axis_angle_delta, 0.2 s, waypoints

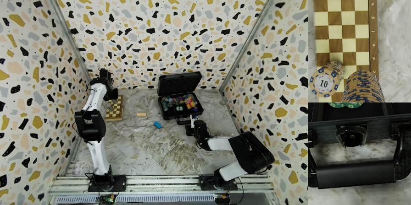R 347 -204 51, 79 12 -60, 11 -99 -5, 47. L 495 335 186, 41 0 -91, 7 -100 3, 39. Camera -136 69 877, 65 -2 -76, -1 -100 2

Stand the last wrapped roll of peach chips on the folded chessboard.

right position: 2.2 0.3 2.5; rotation: -0.14 -0.93 0.34 12.4; gripper: 4.6
left position: -3.1 0.8 -1.8; rotation: 0.10 0.99 0.05 11.1; gripper: 2.8
